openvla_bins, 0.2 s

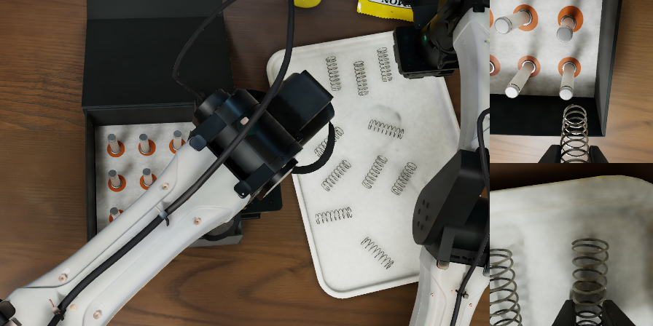R 251 -145 949, -8 14 99, 99 -9 10, 14. L -23 42 740, -11 23 97, 99 -6 13, 14. Camera 872, 11 -24 -96

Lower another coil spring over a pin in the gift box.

128 128 128 128 128 128 0 123 126 134 128 127 128 0
